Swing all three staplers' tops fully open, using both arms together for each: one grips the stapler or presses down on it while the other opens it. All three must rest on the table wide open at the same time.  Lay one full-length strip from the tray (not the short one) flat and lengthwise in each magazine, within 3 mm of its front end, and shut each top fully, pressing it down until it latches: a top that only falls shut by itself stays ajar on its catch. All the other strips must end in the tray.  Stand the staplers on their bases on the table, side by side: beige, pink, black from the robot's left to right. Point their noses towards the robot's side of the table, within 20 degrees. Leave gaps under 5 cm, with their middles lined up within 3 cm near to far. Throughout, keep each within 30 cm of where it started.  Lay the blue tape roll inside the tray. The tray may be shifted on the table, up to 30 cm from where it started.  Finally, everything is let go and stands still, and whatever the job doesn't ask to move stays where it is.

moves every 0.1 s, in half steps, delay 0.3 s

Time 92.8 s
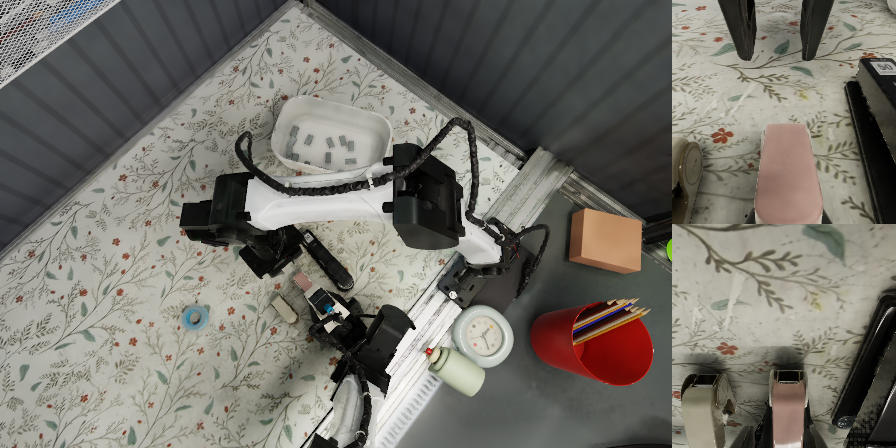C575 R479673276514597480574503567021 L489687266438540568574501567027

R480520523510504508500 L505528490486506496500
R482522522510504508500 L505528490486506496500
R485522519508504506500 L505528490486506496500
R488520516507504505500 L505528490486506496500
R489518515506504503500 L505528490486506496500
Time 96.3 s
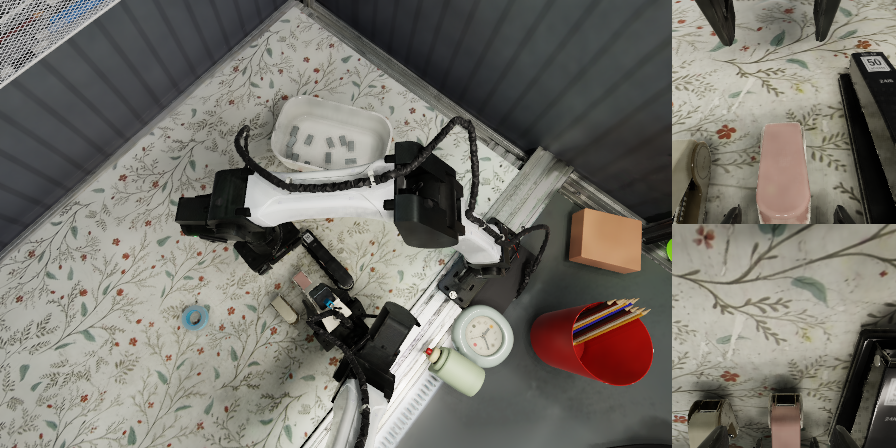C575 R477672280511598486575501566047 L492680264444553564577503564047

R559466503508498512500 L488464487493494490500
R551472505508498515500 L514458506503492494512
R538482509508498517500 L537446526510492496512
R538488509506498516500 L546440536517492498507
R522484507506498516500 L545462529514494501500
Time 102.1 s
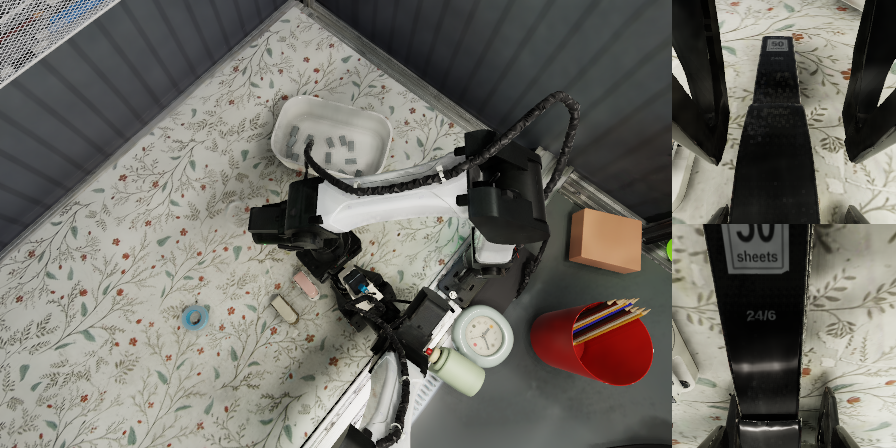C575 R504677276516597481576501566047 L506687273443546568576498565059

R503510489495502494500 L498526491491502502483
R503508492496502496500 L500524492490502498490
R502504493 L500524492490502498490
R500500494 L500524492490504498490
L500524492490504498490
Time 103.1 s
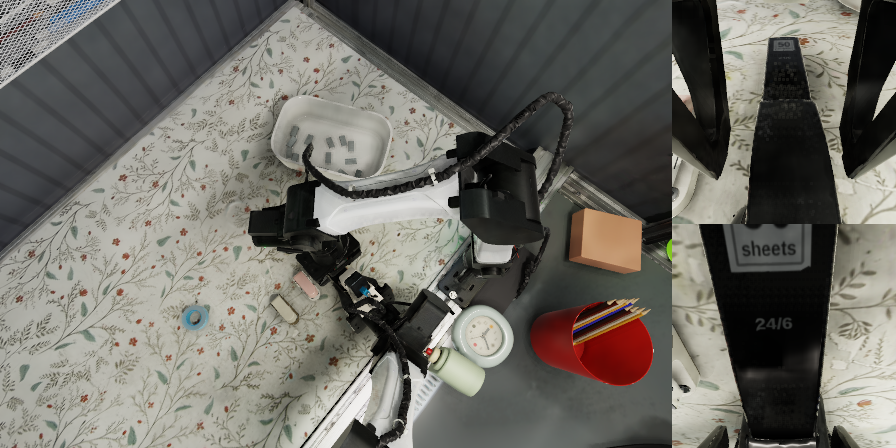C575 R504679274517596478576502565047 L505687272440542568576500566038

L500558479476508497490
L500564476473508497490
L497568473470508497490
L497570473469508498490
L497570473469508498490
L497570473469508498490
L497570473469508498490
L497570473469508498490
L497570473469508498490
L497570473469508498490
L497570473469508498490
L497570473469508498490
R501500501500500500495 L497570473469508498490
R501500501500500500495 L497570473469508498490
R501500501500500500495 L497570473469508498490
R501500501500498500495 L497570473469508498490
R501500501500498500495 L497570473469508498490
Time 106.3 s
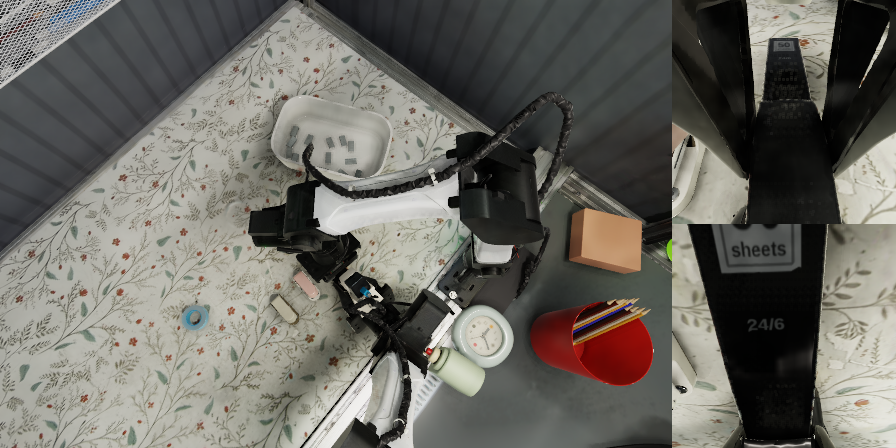C575 R504679275517596479576501565027 L505687272440542568575500566038

R496478504501500501500 L500570473468510497490
R491466508503500503500 L499570472468510497490
R489452512504500504500 L499570472468510497490
R482434519507500507500 L499570472469510496490
R475422526508500509500 L499570472469508496490
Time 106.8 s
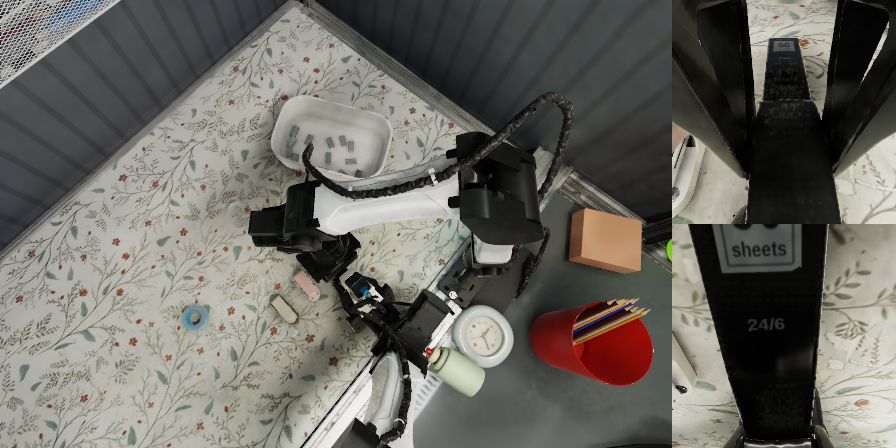C575 R504679275517596479576501565027 L505687272440542568575500566038

R461408540511502515500 L499570472469508496490
R449404554513504518500 L499570472469508496490
R440420568519506524500 L499570472468508497490
R435438572523504525500 L499570472468510497490
R438456569523504522500 L499570472468510497490
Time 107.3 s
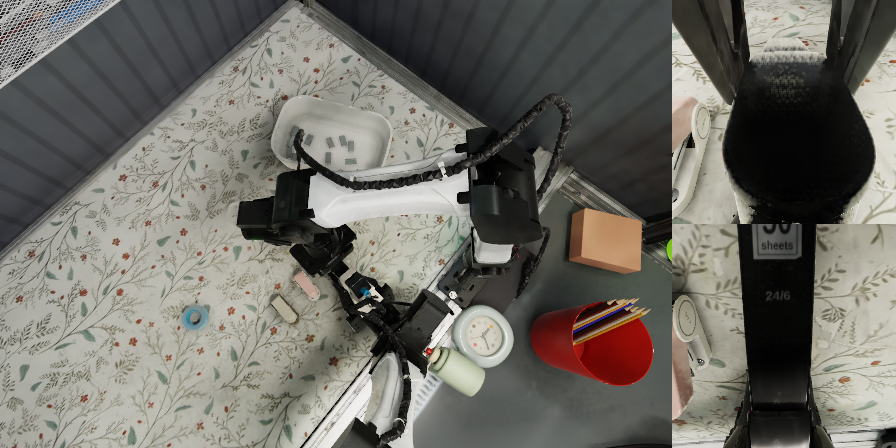C575 R500667279517597482574500567027 L505687272440541569575500566038

R431472576524504524500 L499570472468508497490
R423484585527504524500 L499570472468508497490
R423492588527504524500 L499570472468508497490
R413504600531504529500 L499570472468508497490
R411520604533504527500 L499570472468508497490
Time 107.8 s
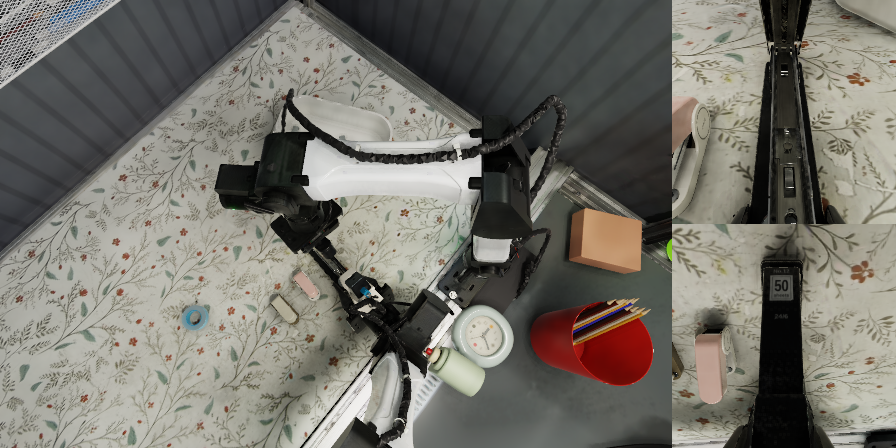C575 R493659287509599488574501567026 L505687272440541569575500566038

R413528600531502526500 L499570472468508497490
R408550607534500526500 L499570472468508497490
R412570603534498523500 L499570472468508497490
R427576587529498517500 L499570472468510497490
R444590566523498511500 L499570472468510497490
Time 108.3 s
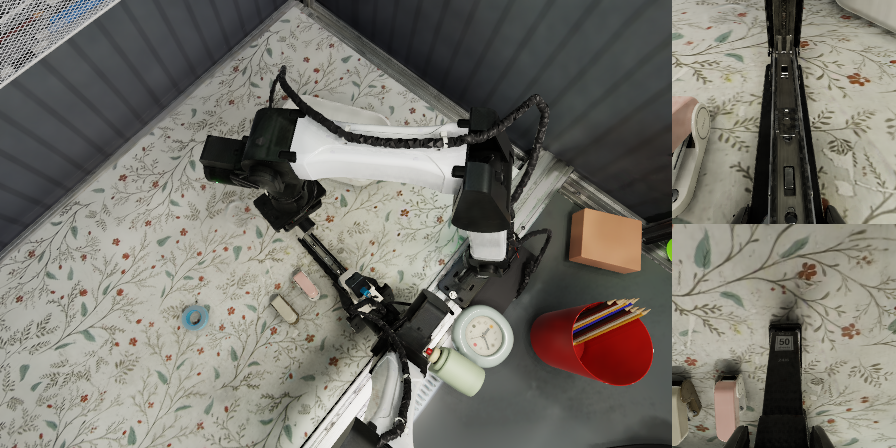C575 R482659299498600497576504564027 L505687272440541569575500566038

R462590548518496508500 L499570472466510495490
R474580531512498505500 L499570472466510495490
R486574521508498503500 L499570472466508495490
R494566511 L500570470468510494490
R498560507503500500500 L500570470468510494490
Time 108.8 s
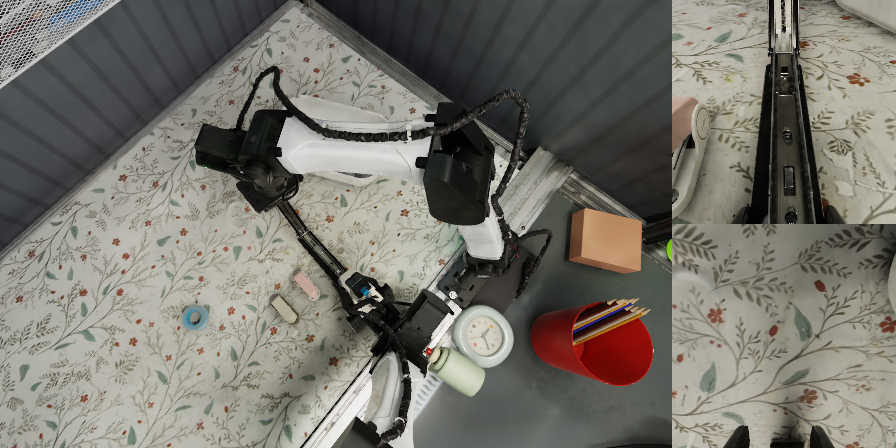C575 R470671312486598512576503565026 L505687272440541569575501566038

R503548503 L500570470466510495490
R506544500500500497500 L500570470466508495490
R507542499499502499500 L500570470468508494490
R509542498 L499570472468508494490
R510542496499502499500 L499570472466508495490
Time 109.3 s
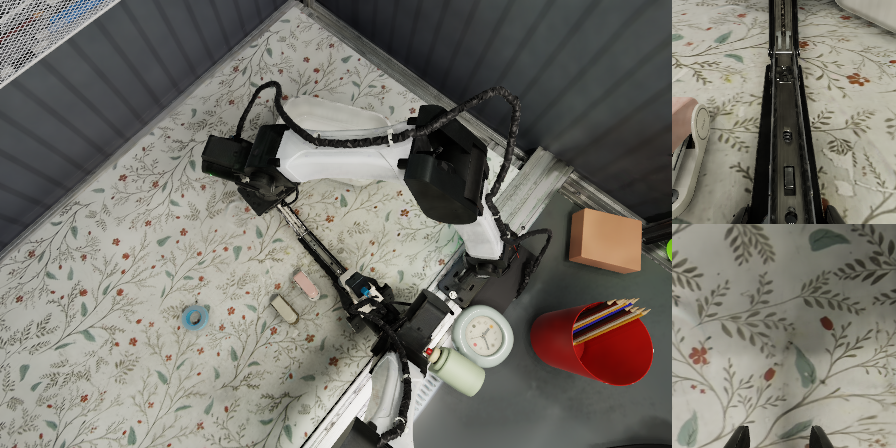C575 R469678314483597516575502566026 L505687272440541569575501566038

R509538495 L499570472466508495490
R510538493 L499570472468508494490
R513536494499504496500 L499570472468508494490
R513532494499504496500 L500570470468510494490
R514528495496504496500 L500570470468510494490
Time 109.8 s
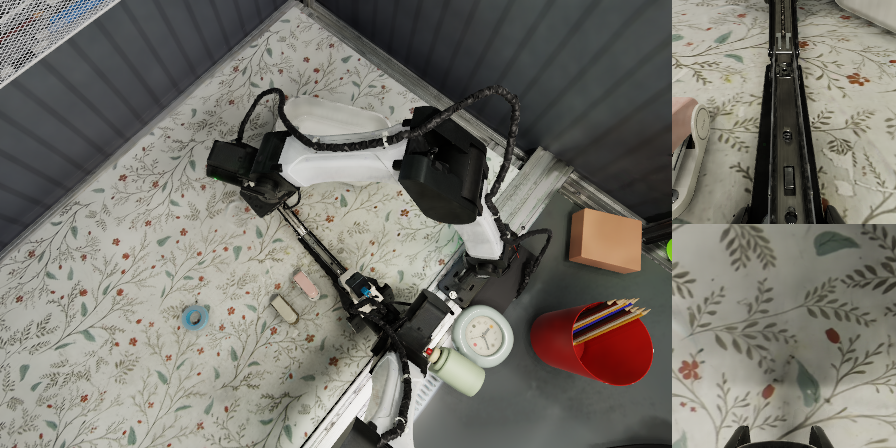C575 R468682315481596518574502567026 L505687272440541569576501566038

R514524495495504494500 L500570470468508494490
R514522495495504494500 L499570472468508494490
R515520492495504494500 L499570472468508494490
R515518492496504496500 L499570472468508494490
R515516492497504494500 L500570470468510494490
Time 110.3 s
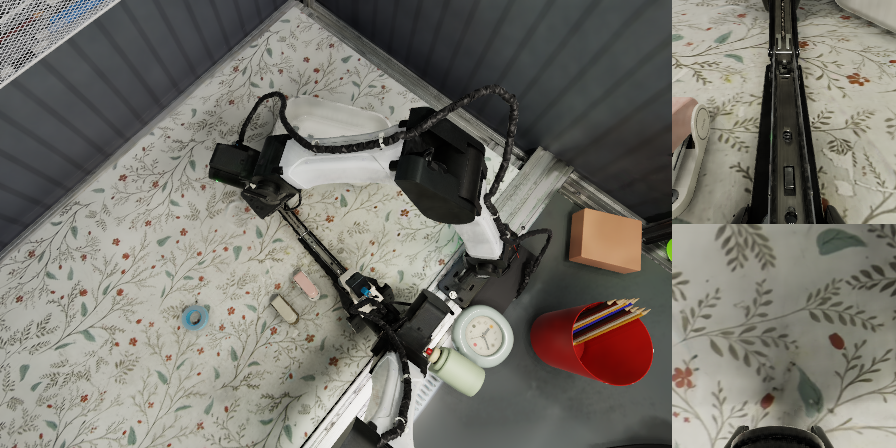C575 R468684315480596518574502567026 L505687272440541569576501566038

R514514495497504494500 L500570470468510494490
R516510497496504493500 L500570470468508494490
R516510497496504493500 L500570470468508494490
R514508495497504494500 L499570472468508494490
R513508494497504494500 L499570472468508494490
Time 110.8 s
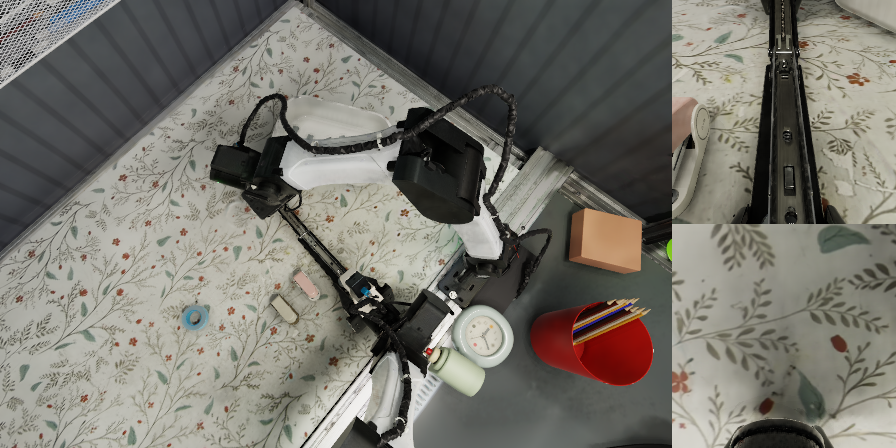C575 R468685315480596518574503567026 L505687272440541569576501566038

R514508495497504494500 L499570472468508494490
R514508495497504494500 L500570470468510494490
R510500499499502496500 L501542483480506496490
R503494500499500499500 L500512494493502495490
R500490503 L501498501499500496490
R500490500500500500518 L501500501497500494522
R500490500500500500518 L501502501497500494522
R494490503501498501512 L501502501497500494516
R481486509504498507500
R477484510507498510500
R474482510507498510500
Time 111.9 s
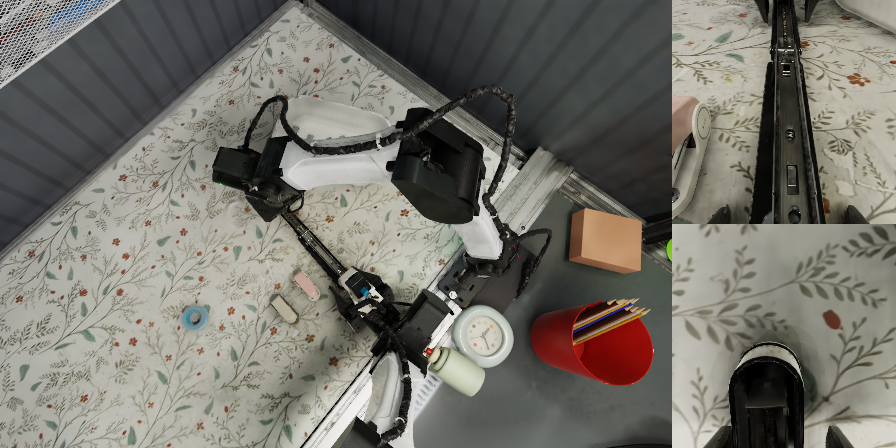C575 R471686313485598515575501566042 L505687272440541569575500566059

R474482510507498510500
R475482511507498510500 L503502500
R478462512504498507500 L506480497
R482444510499500501500 L507458496
R490432507496500496500 L509438495496502496500
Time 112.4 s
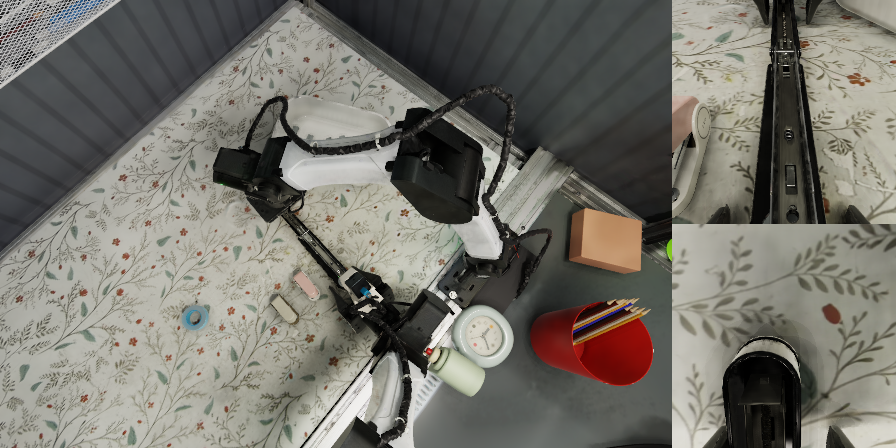C575 R471686313485598515575501566042 L505687272440541568575500566059

R506438500492500488500 L506420495496500496500
R523464496491500484500 L509406498496498490500
R530484492488500481500 L510402496494498484500
R533498462486500478500 L509412495491496481500
R530500435484500479500 L503424492488496484500
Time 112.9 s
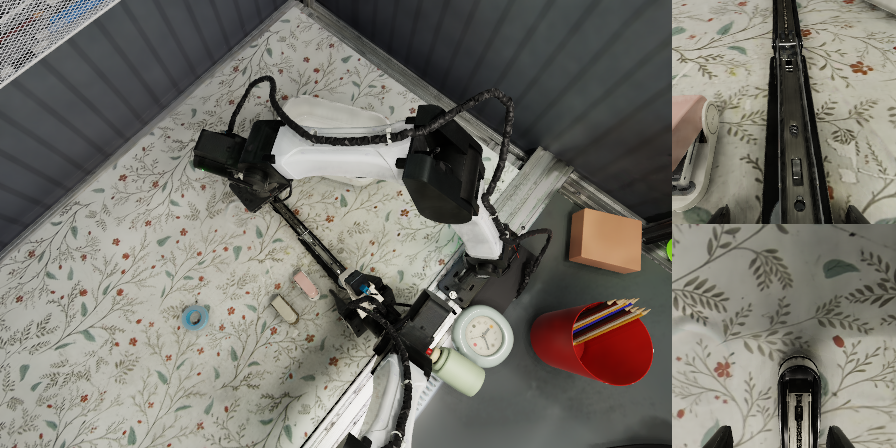C575 R465673315480597516575504566042 L506683270443550565576504564059

R527502419483500481500 L498438491488496487500
R525500402481500482500 L495448491492498491500
R521498398480500483500 L492450497498496491500
R522498408481502482500 L491450502502496493500
R525500408481504482500 L469454493509496495489
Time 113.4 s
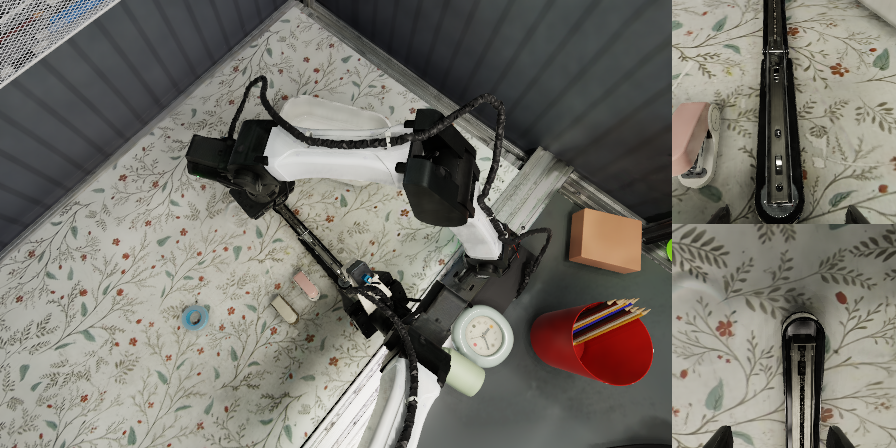C575 R468673306490599510574501567042 L510675268450564558577503564059

R528500405481504479500 L446460479511496498489
R529500409483504481500 L434464471514496501493
R528498405481504479500 L432468472517496501500
R529498404481504479500 L435472478520498501500
R529498409481504479500 L439474480518498502500
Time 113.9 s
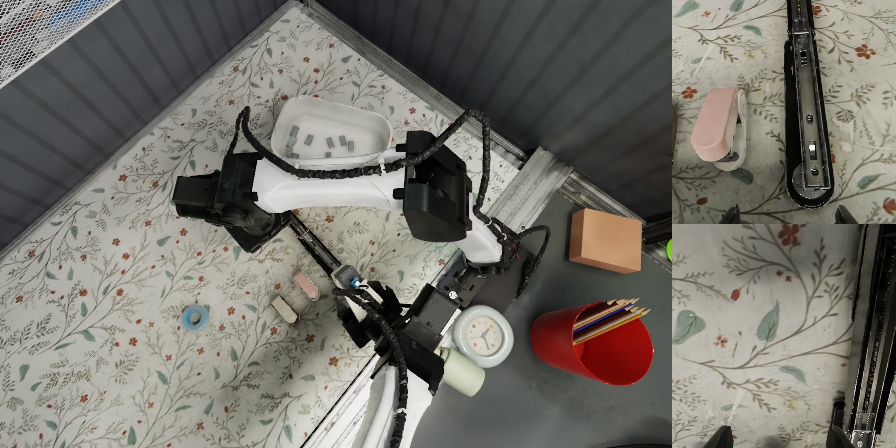C575 R469672290495600502574503567042 L505675263451569553576505564049

R531498418483504481500 L445470487520498501500
R531498429485504481500 L455468495520500501500
R530498441487504482500 L460470498520500501500
R527498449488504484500 L466470501518500502500
R526498457491504484500 L471470507518498502500
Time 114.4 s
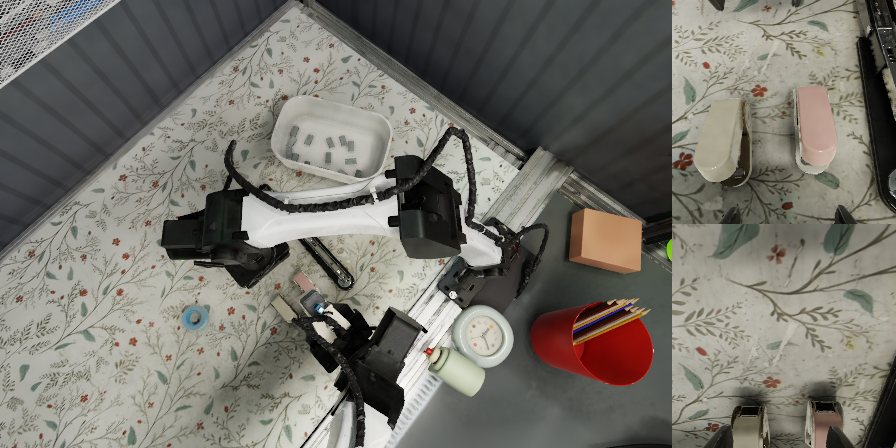C575 R470671274501600493574504567043 L492676253450570552575505566048

R523498466492502485500 L477470510517498504500
R523498469494502487500 L480470510517498504500
R523500471494502487500 L478470509517498504500
R523500471494502487500 L477470507517498504500
R521500470494500487500 L477470507517498504500
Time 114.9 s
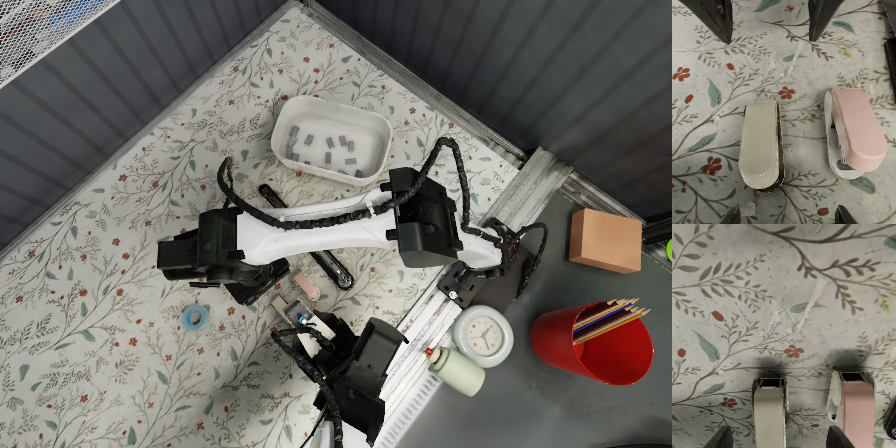C575 R471671267505599489575504566043 L487676250451570552576504565048

R523500471494500487500 L478470509517498504500
R522498477494500487500 L484470512517498504500
R522498486495500488500 L486468515517498504500
R520498490496502490500 L491468517517498504500
R520500490496502490500 L491470517517496504500
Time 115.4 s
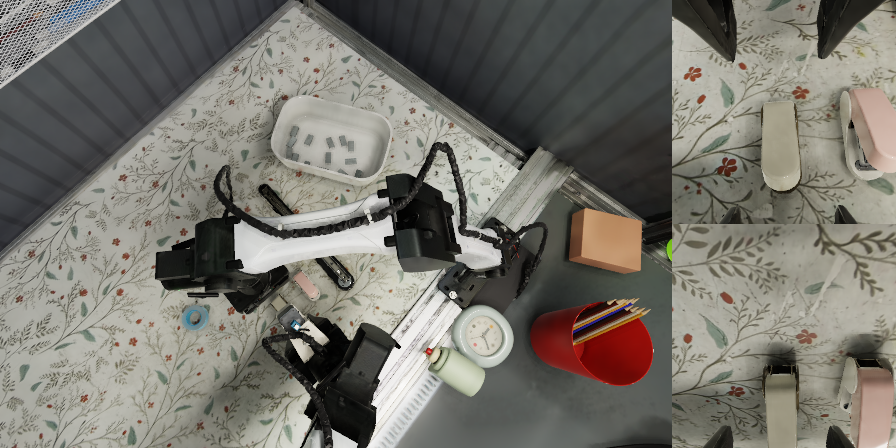C575 R471671263507599487575504566043 L484677248451570552576504565048

R522500491498502489500 L491470517517496504500
R522500491498500489500 L491470517517496504500
R517500492498500491500 L488472514515496505500
R513500494497500494500 L488478511511496506500
R507500496 L491486505508496506500
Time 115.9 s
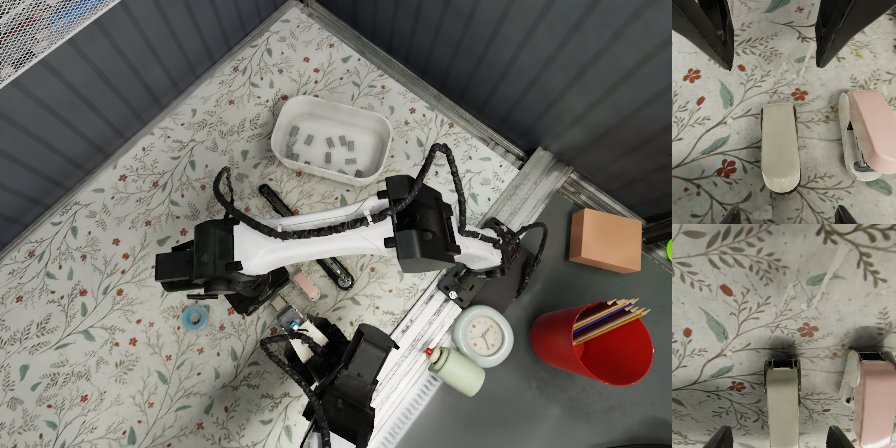C575 R472671262508599486575503566043 L485676249452569554576502565048

R504500499 L494494503504498504500
hold
hold
hold
hold
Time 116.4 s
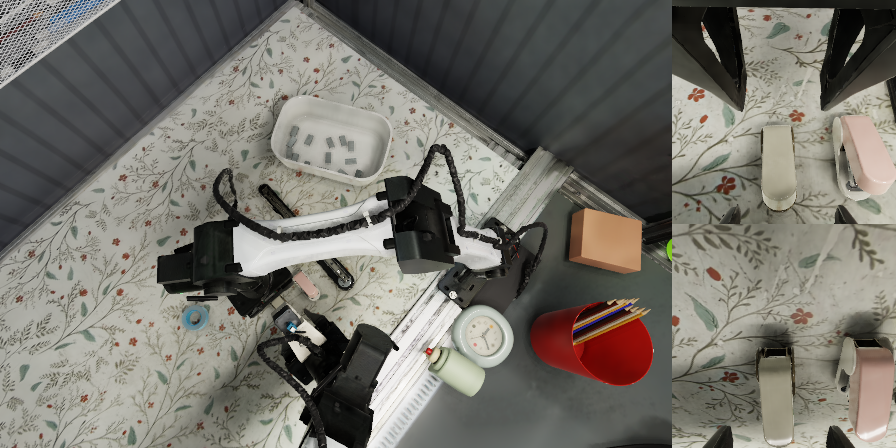C575 R474670262511598485575502566043 L483673251450565557575500566048

L496510504507498507500
L492520510515496516500
R508504488492496491500 L488528514523496522500
R517508477482494484500 L488532522526494525500
R522510467476492476500 L493524525527494524500
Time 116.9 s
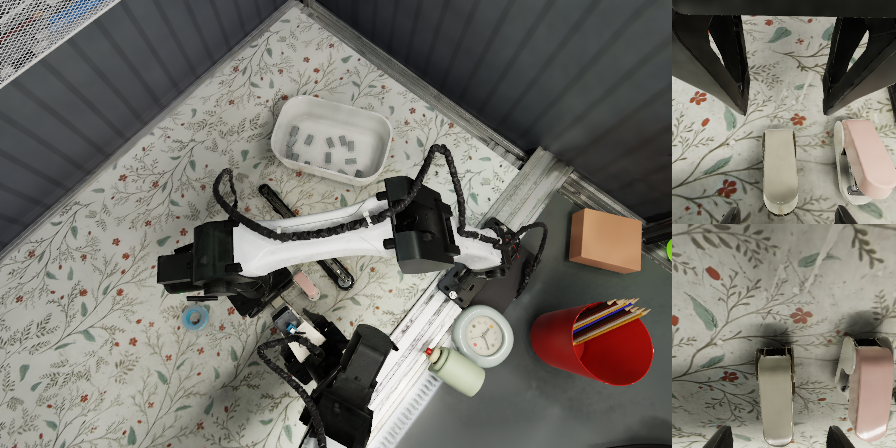C575 R474670262511598485575502566043 L482673251447562558574500567048

R526510466472490474500 L496514531530494521500
R523504471476492479500 L500518521523498514500
R522498477480492483500 L502530511514500506500
R515492487485494489500 L505540506506502503500
R510492493489496494500 L507544505500504500500
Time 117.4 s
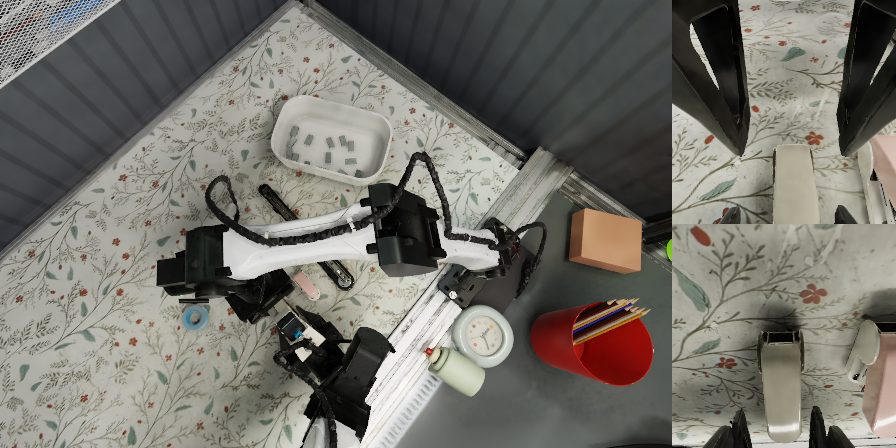C575 R477673257523594474574500568043 L478680253437545563571503570048

R506494497493498495500 L507536502
R507504499492498494500 L507534502
R507510499490498492500 L507534502
R507514496490498492500 L507536499496504498500
R509516495491498490500 L507528499
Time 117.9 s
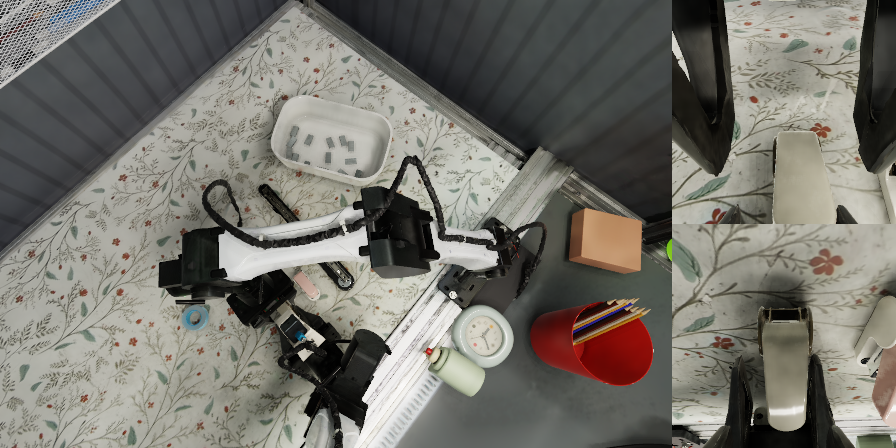C575 R478673255527591470573501569043 L478686253436543564572503570048

R509516498491498490500 L506524497494504500500
R509516498491498490500 L507524496492504500500
R507512499490498492500 L507522496492504500500
R506506500490500495500 L506522495492504500500
R504500502492500497500 L506522495492504500500
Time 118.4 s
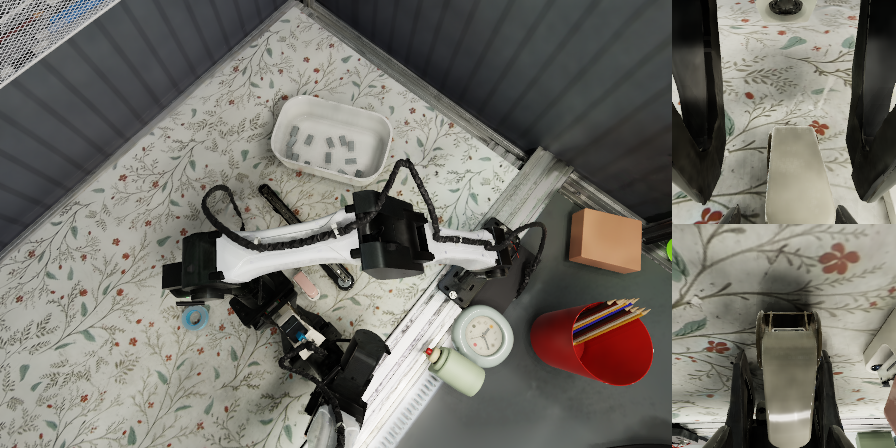C575 R479677253532589467572500569043 L478687253436542565571501570048

R504500504493500495500 L506522495492504500500
R504500507496500496500 L506522495490504498471
R504502507 L506522495490504498472
R504500507 L506520495490504498485
R501498507 L506520495490504498493
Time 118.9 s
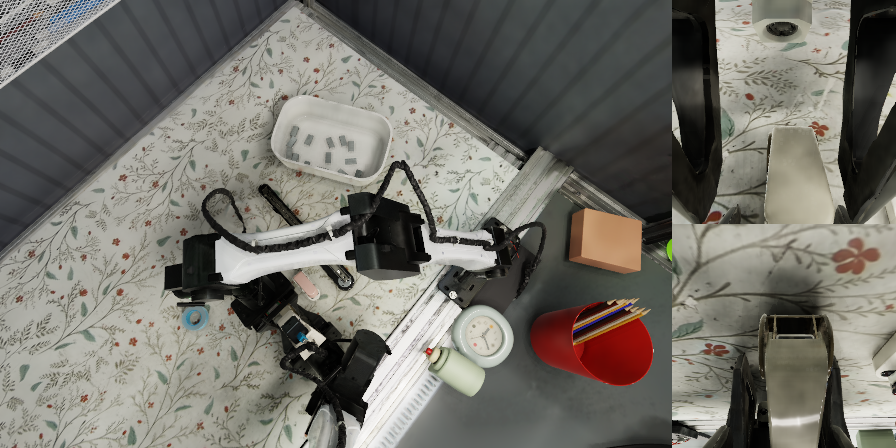C575 R480678252533587465572501570043 L478687254436541565571500570035

R501496504 L506520495489506497493
L504520496489506497493
R504498499 L504520496489506497490
R504498499 L504518496490504498490
R504498499 L505522493489506497504
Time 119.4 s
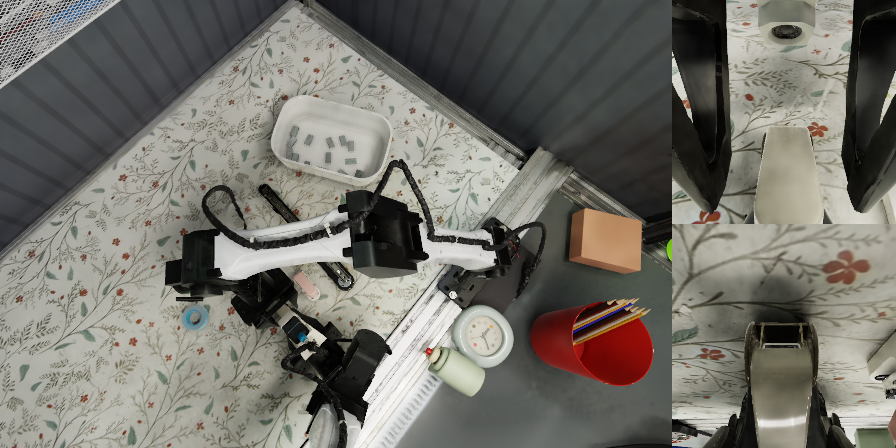C575 R479678253534587463572502569043 L478687254435540565571501570027

R504500499 L505526493486506496500
R506500500 L503526492486506496490
R506500500 L503526492486506496490
R506500500 L503526492487506498504
R506500500 L506526492487506498500
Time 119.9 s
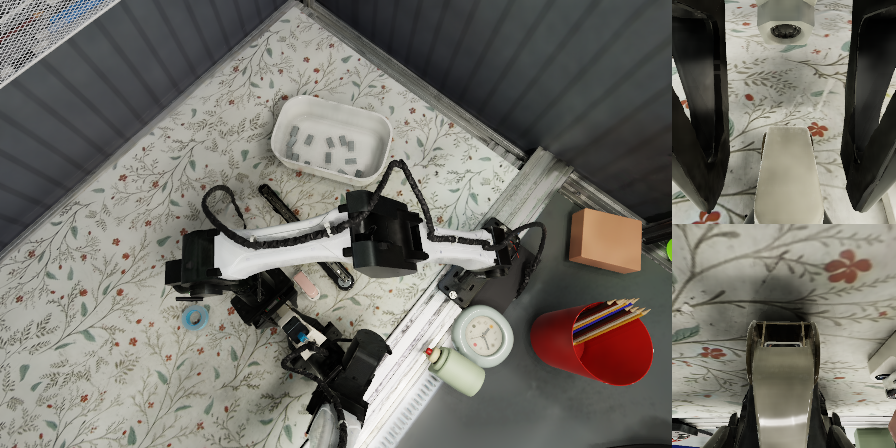C575 R479678253534587463572502570043 L478687254435540565571501570027

R506500500 L505526493486506496500
R506500500 L503526492486506496490
R506500500 L503526492486506496490
R506500500 L506526492486506496504
R506500500 L506526492486506496500
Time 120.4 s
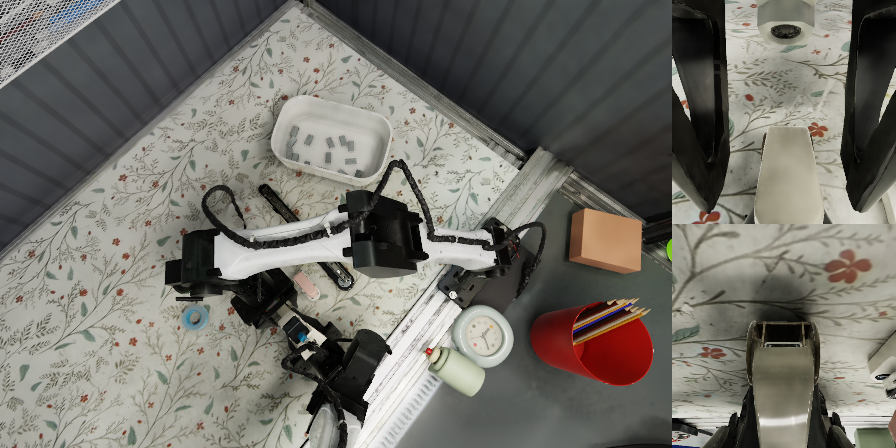C575 R479678253534587463572502570043 L478687254435540565571501570027

R506500500 L503526492486506496500
R506500500 L503526492486506496500
R504498499 L503526492486506496500
L505526490486506496500
L506526492486506496500
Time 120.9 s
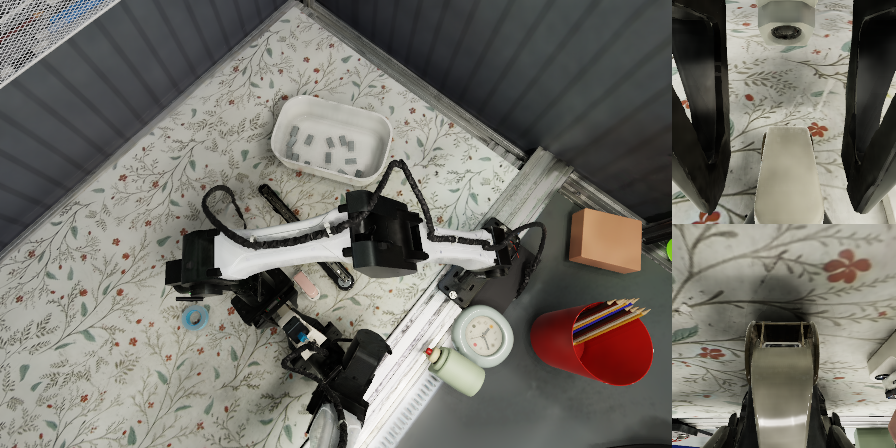C575 R480678253534587463572501570043 L478687254435540565571501570027

L503526492486506496500
R501498501500500500495 L503526492486506496500
R501498501500500500495 L503526492486506496500
R501498501500500500495 L506526492486506496500
R501498499500500500495 L506526492486506496500
R500498500500500500495 L503526492486506496500
R500498500500500500495 L503526492486506496500
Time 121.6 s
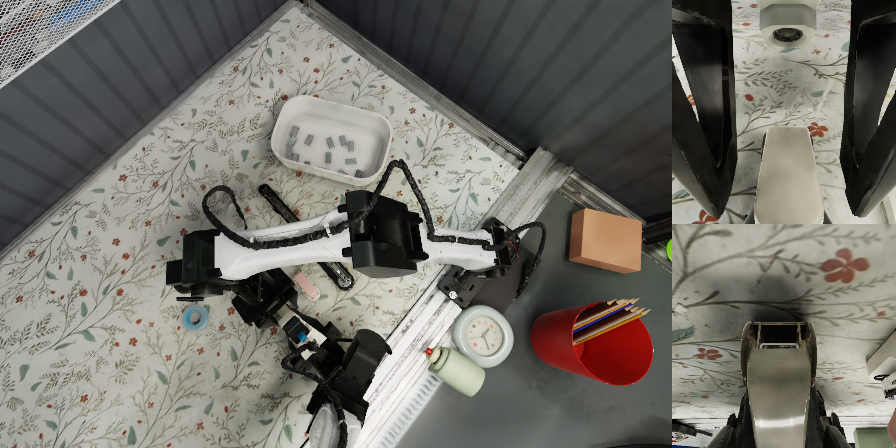C575 R480678253534586463572501570039 L478687254435540565571501571027

R500496500500500500495 L503526492486506496500
R500496500500500500495 L506526492486506496500
R500498500500500500495 L506526492486506496500
R500498500500500500495 L503526492486506496500
R500498500500500500495 L503526492486506496500
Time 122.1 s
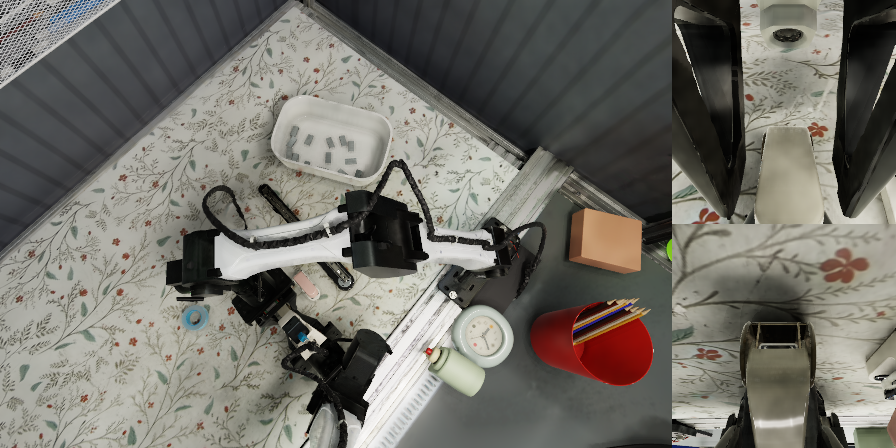C575 R480678253534586463572501570032 L478687254435540565571501571027

R500498500500500500495 L503526492486506496500
R500498500500500500495 L506526492486506496500
R500498500500500500495 L506526492486506496500
R501498501500500500495 L503526492486506496500
R500498500500500500495 L503526492486506496500
